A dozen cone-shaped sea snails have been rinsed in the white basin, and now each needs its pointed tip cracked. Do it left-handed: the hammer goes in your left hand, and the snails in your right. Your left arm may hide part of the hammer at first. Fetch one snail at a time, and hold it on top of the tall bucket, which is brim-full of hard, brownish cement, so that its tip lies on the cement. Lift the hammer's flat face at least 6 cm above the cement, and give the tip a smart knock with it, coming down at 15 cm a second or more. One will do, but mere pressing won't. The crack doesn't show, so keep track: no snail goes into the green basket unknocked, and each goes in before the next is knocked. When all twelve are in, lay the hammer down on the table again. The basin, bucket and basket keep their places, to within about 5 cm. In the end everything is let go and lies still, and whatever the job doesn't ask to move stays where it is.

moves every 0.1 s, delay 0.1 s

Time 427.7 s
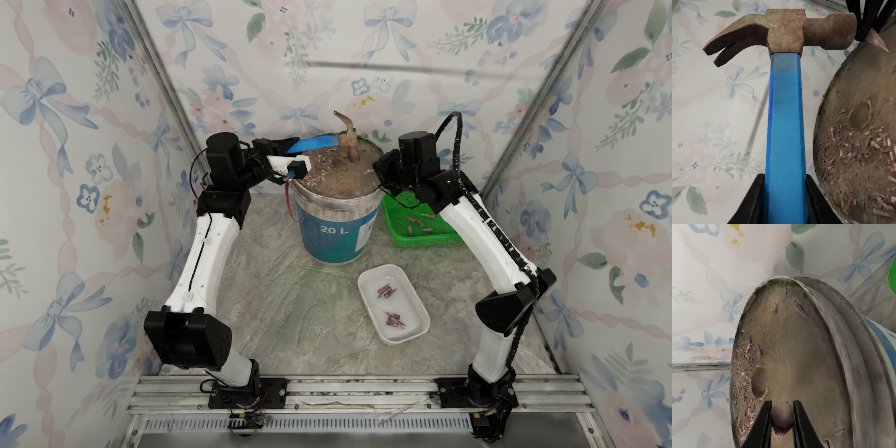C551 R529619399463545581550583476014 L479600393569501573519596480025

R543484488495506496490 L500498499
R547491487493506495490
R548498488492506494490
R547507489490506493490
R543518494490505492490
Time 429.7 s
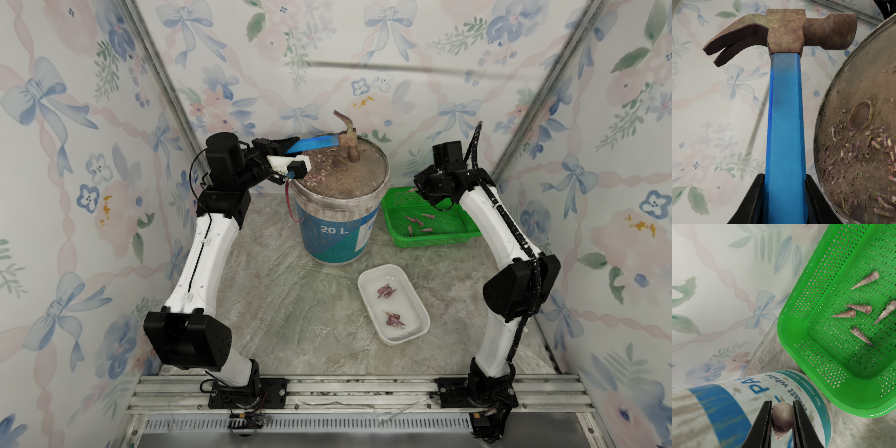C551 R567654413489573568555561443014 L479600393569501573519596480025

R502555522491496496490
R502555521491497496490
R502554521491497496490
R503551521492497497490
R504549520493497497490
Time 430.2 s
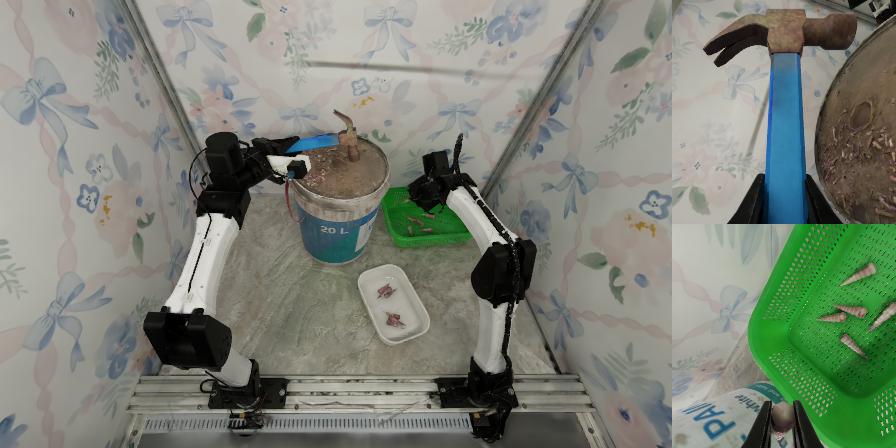C551 R568671419490579560557554438014 L479599393569501573519596481025

R505550518492497497490
R506552517492497497490
R506554516491496497490
R506557512491496497490
R506557510491497498490
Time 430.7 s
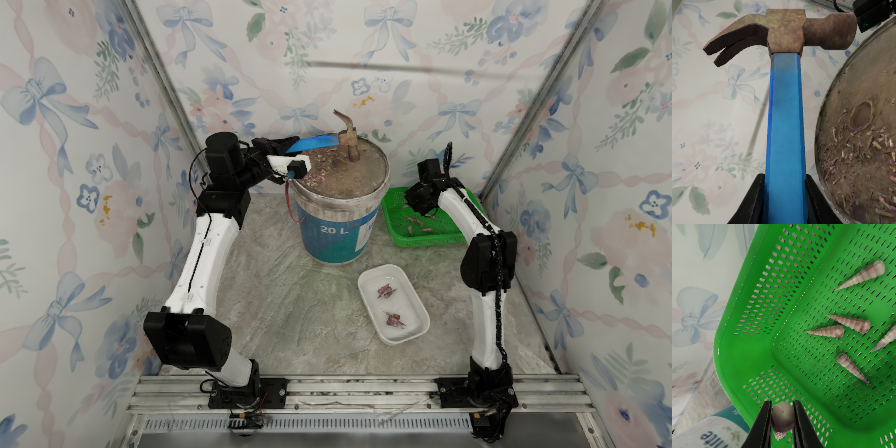C551 R570689427491584554559548435014 L479599393569501573519596481025

R505558507491497498490
R504554506494497498490
R503551505496497498490
R502543502497498499490
R501540500496498499490
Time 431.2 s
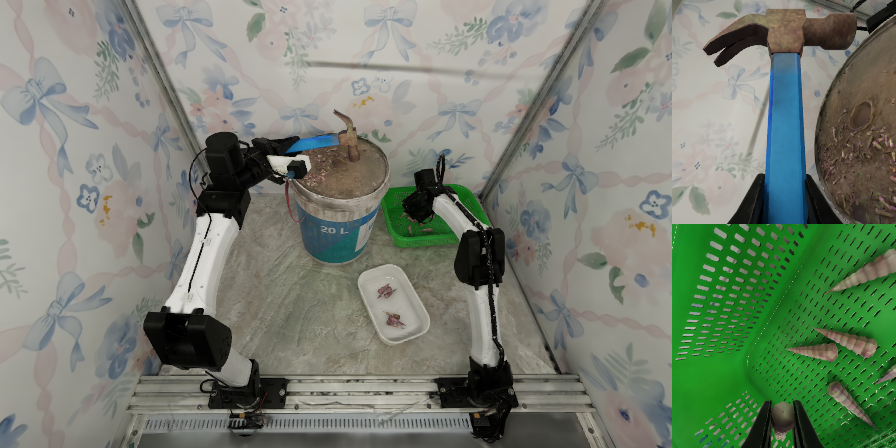C551 R572703430491586551560545434014 L479599393569501573519596481025

R501535498495498499517
R501531496495498499517
R502528494494498498514
R502527493494498498500
R502525493494498498500
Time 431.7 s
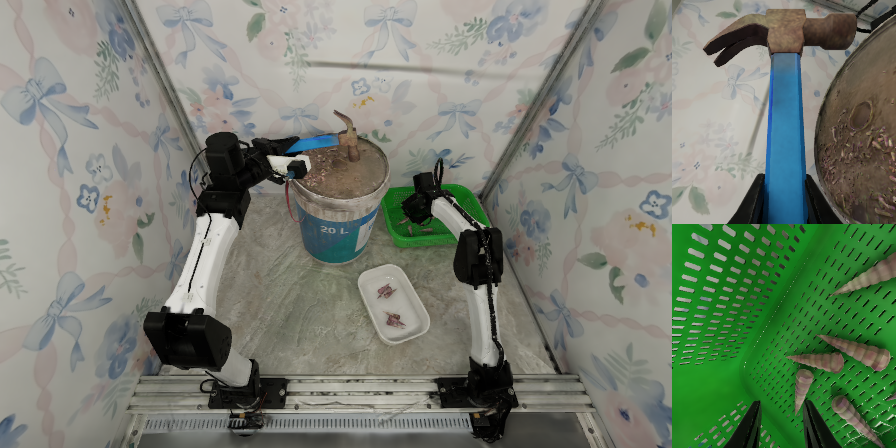C551 R572705431491585552560546434030 L479599393569501573519596480025

R502525493494498498500
R502514491494499498500
R501499491495499499500
R501470481493504499500
R500445473491508500500
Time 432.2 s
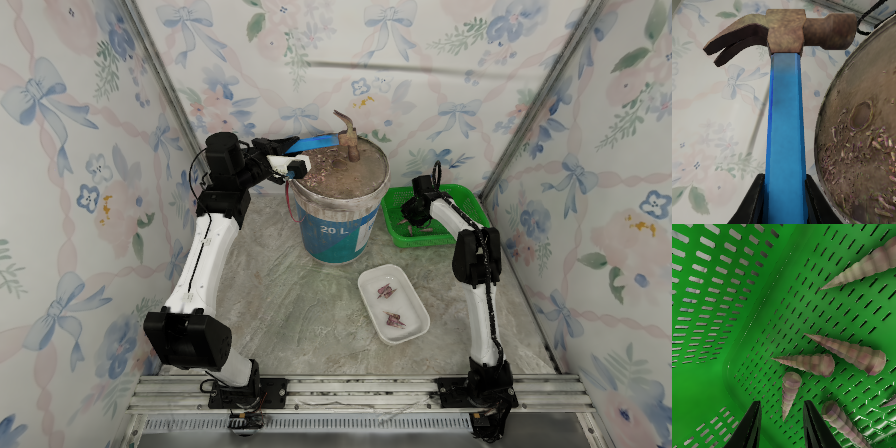C551 R572710428492588546561541432030 L479599393569501573519596480025

R500428461490511499500
R500421449490514499500
R499441452491511498500
R498445444491511498500
R499448439491511497500
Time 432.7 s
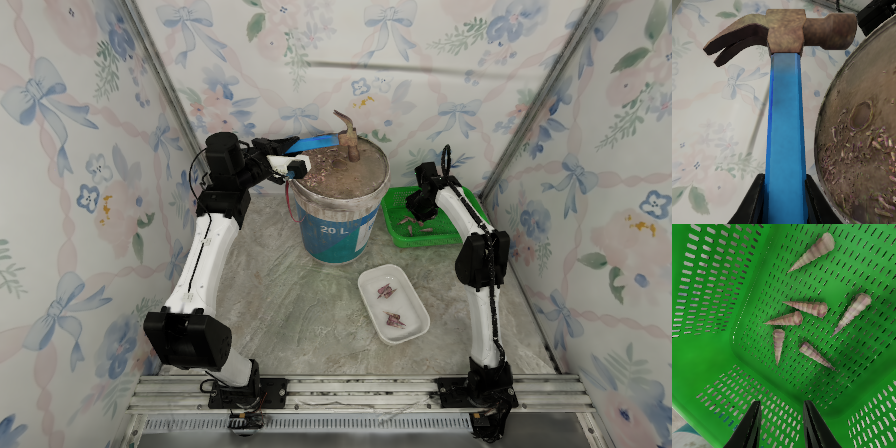C551 R572691417496593537554533423030 L479599393569501573519596480025

R500455434491511496500
R499459436492510496500
R499466440493509496500
R498475444494509495500
R498481443494508495500
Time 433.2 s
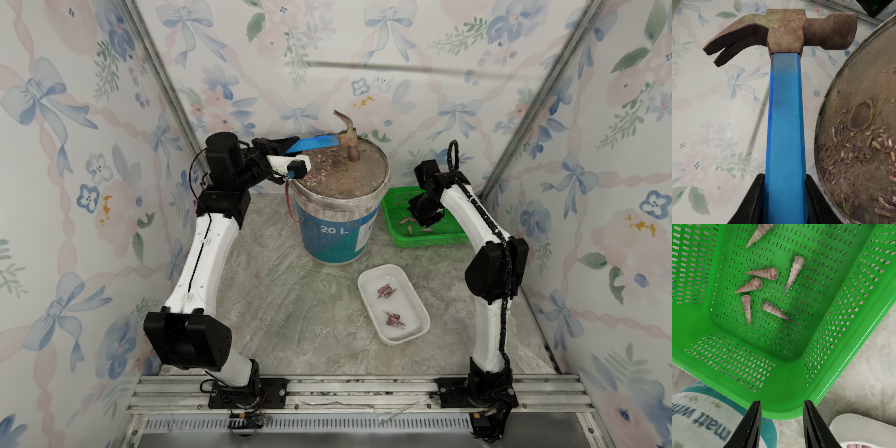C551 R570680397502596528548523415030 L479599393569501573519596480025

R497482443494507494500
R495484445496505494500
R494487447497505494500
R493491447497504494500
R491495450497503494500
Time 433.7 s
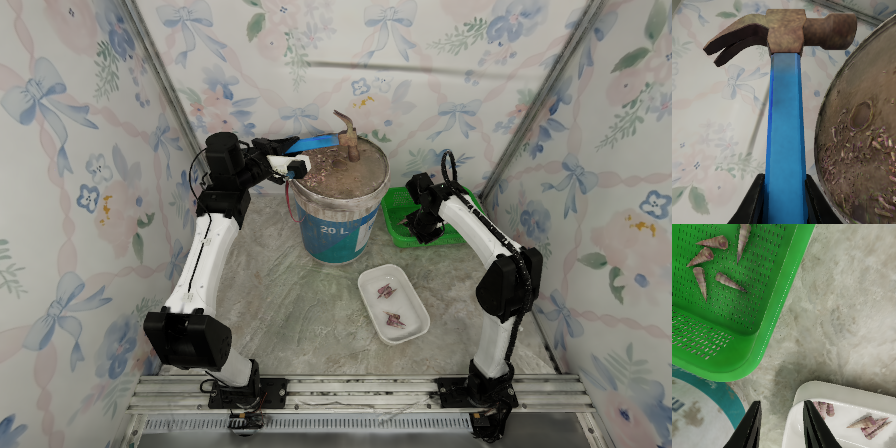C551 R566680380507598520547514413030 L479599393569501573519596480025

R489499453498502493500
R488502454498501493500
R486506459499500493500
R484507463500500493500
R483508467502499493500
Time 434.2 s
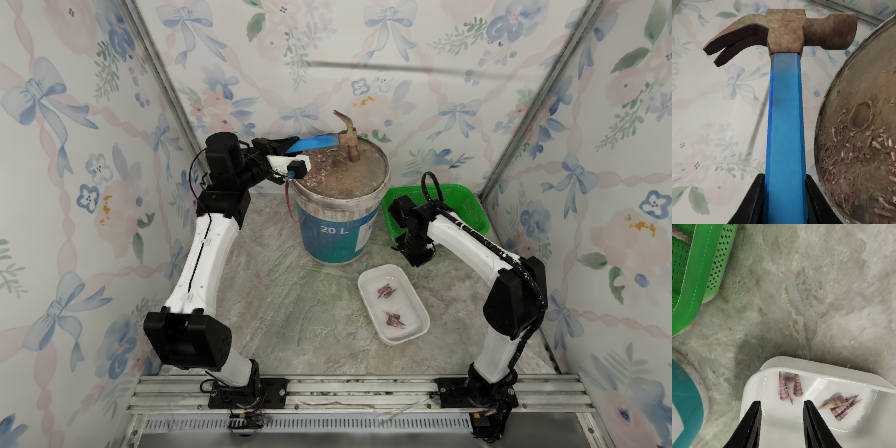C551 R558686361514598513552504415030 L479599393569501573519596480025

R482510470502499493500
R483510474503499493500
R486508479503500494500
R490507484503500494500
R493508488503501494500
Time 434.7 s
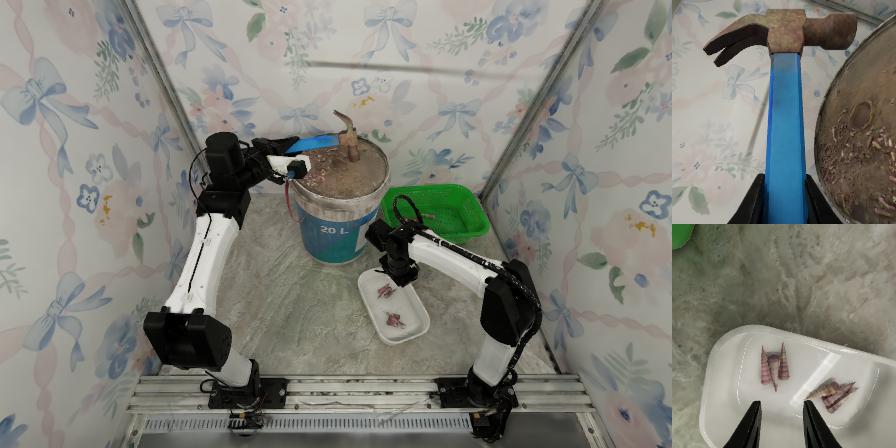C551 R548693352518597515557502418030 L479599393569501573519596480025

R496509490502502494500
R498509491501502494500
R501507492501502494500
R502505493501502494500
R502504493501501494500
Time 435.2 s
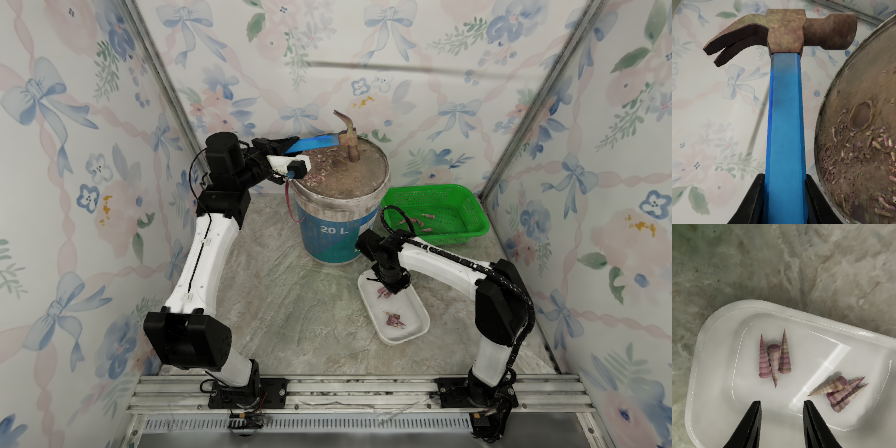C551 R544697350520597516558501419030 L479599393569501573519596480025

R502504493501501494500
R503504492500501494500
R505503493500501494500
R507502494500502495500
R508500495501502495500
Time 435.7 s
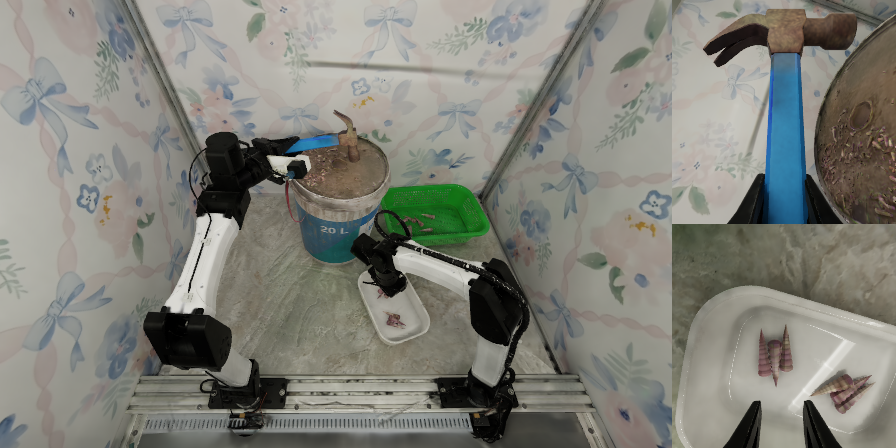C551 R542700349521596516559501419030 L479599393569501573519596480025

R508498495501502495500
R507497495501501495500
R507497495500501495500
R507497494500501495500
R507497494500501495500
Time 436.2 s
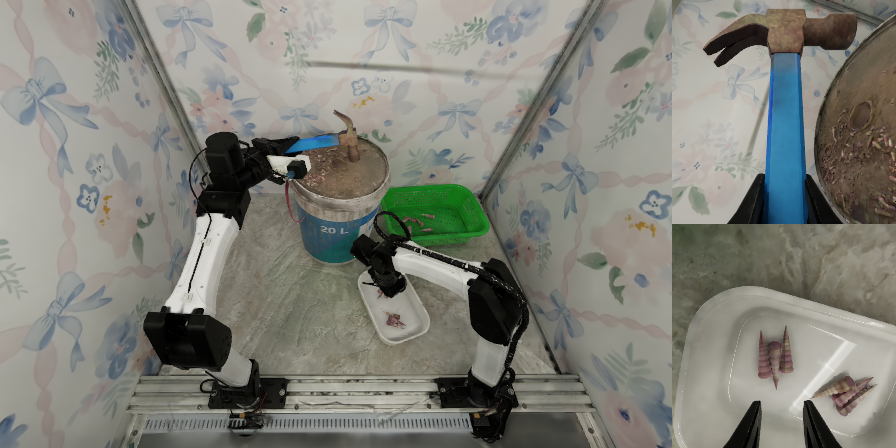C551 R542700349522596517558501419030 L479599393569501573519596480025

R507497495499501496500
R506498496
R504498498
hold
hold
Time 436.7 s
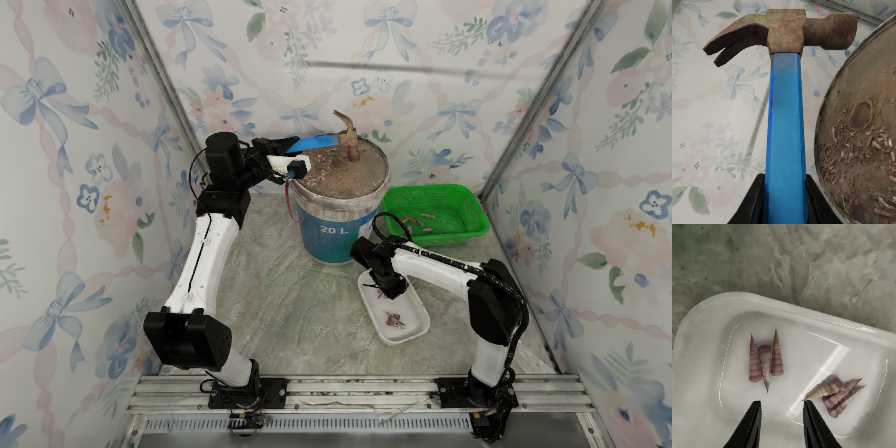C551 R544700347526595516557498418030 L479599393569501573519596480025

hold
R499499502
R499499502
R499499502
R498499502
R498499501
R498499501
R498499501
R499504502
R500510502501499501500
R500523502
R501534500500498500500
R501534500
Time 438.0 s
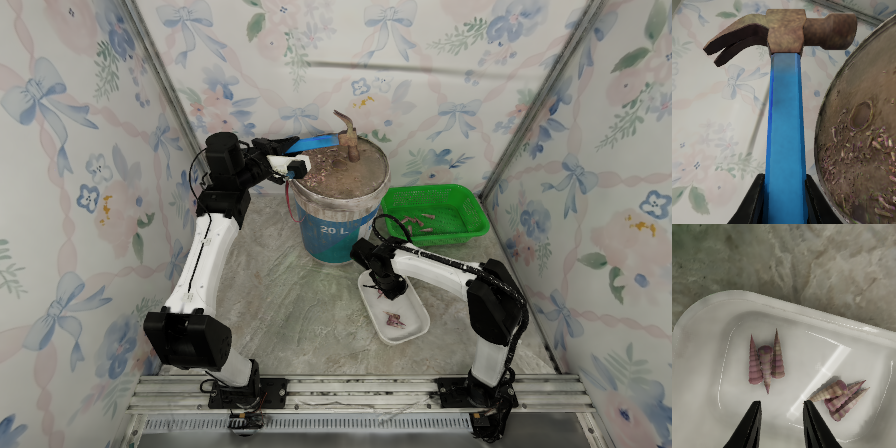C551 R545703347526595516557499418030 L479599393569501573519596480025

R499532502
R498527503
R499524502
R500522501
R501519500
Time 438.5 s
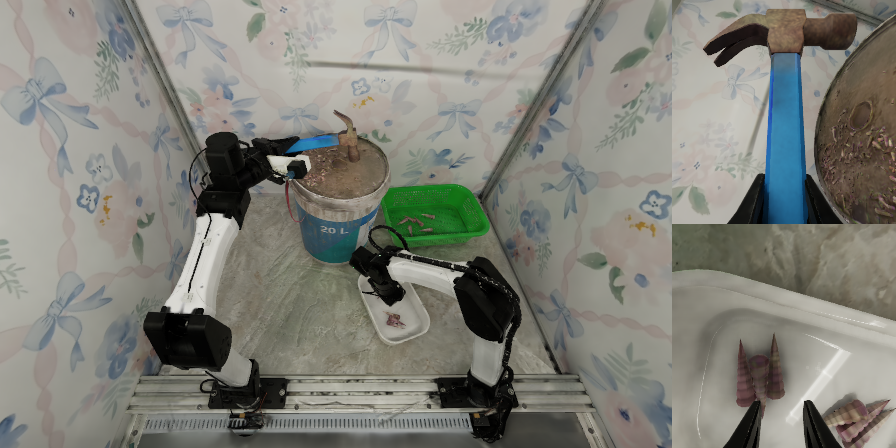C551 R544712348525595517558499418030 L479599393569501573519596480025

R501518499
R502517499
R502516499
R503516498
R503515498
